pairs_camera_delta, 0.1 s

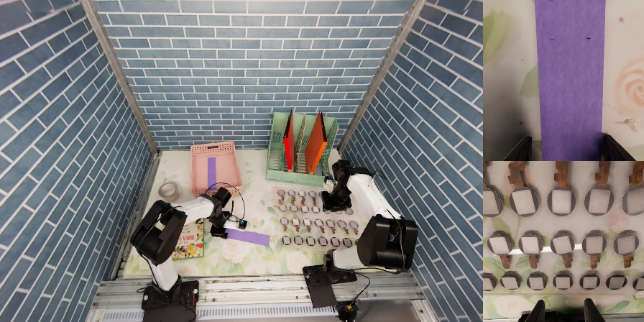R 372 207 834, -2 67 74, 100 4 -2, 33. L -67 317 890, 28 68 68, -20 73 -65, 59. Camera 891, 1 -66 -75

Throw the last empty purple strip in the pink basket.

R: position x=+0 y=+0 z=+0 grip=-1 | L: position x=-4 y=+6 z=+2 rotation rx=-0.6 ry=-1.5 rz=+0.7 grip=-8
